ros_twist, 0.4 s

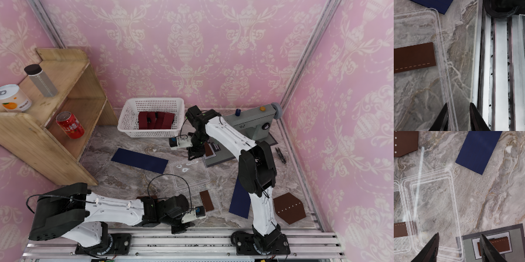R 334 -22 146, -3 36 -93, 99 15 2, 52. L 77 -31 39, 6 -59 -80, -99 -10 0, 27. Camera -128 -55 867, 63 0 -77, 0 -100 0

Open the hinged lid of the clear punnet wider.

right_twist: {linear: {x: -0.021, y: 0.005, z: 0.002}, angular: {x: 0.00, y: 0.05, z: 0.25}}
right_gripper: {position: 0.052}
left_twist: {linear: {x: 0.000, y: 0.000, z: 0.000}, angular: {x: 0.00, y: 0.00, z: 0.00}}
left_gripper: {position: 0.025}
